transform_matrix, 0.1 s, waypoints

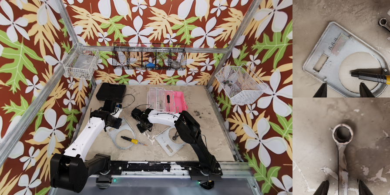R 263 72 16, 13 7 -99, 56 -83 1, 38. L 244 254 136, 32 -11 -94, -32 -95 0, 45. Camera -127 65 865, 63 -1 -77, 0 -100 1
right matrix: 0.821 0.557 0.126 0.263 0.552 -0.831 0.073 0.072 0.145 0.009 -0.989 0.016; gripper: 0.038
left matrix: 0.891 -0.321 0.321 0.244 -0.302 -0.947 -0.110 0.254 0.340 0.001 -0.941 0.136; gripper: 0.045

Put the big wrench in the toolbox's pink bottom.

right matrix: 0.809 0.578 0.109 0.260 0.573 -0.816 0.071 0.073 0.130 0.005 -0.991 0.013
left matrix: 0.896 -0.309 0.318 0.244 -0.289 -0.951 -0.109 0.255 0.337 0.006 -0.942 0.136; gripper: 0.046
